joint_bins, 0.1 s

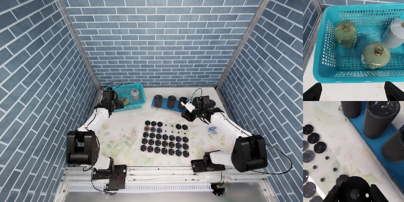R joints 5 71 47 -29 -23 -28, 311 -208 143, 49 44 -76, 65 -76 -2, 43. L joints -5 84 60 -19 -9 -7, 415 297 174, 71 10 -69, 12 -99 -2, 90. Camera -154 53 883, 63 -3 -78, -6 -100 -1

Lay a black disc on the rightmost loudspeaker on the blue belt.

118 131 134 123 125 125 104 127 135 138 119 128 127 255
